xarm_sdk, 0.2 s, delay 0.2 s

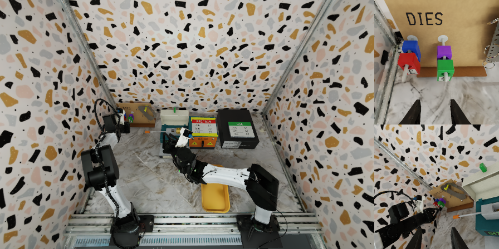R 333 139 286, 89 46 2, 34 -61 -72, 36. L 524 428 135, 81 -2 -58, -1 -100 2, 36. Camera -100 59 905, 63 -2 -78, -1 -100 2
right.set_servo_cartesian([333.0, 138.6, 286.0, -88.2, -44.2, -63.9])
right.set_gripper_position(321)
left.set_servo_cartesian([524.0, 428.4, 134.7, 178.1, -54.3, 0.7])
left.set_gripper_position(327)

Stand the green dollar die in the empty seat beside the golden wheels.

right.set_servo_cartesian([333.0, 138.6, 286.2, -88.1, -44.1, -63.9])
left.set_servo_cartesian([524.3, 416.5, 144.0, 179.9, -56.4, 0.0])
left.set_gripper_position(339)
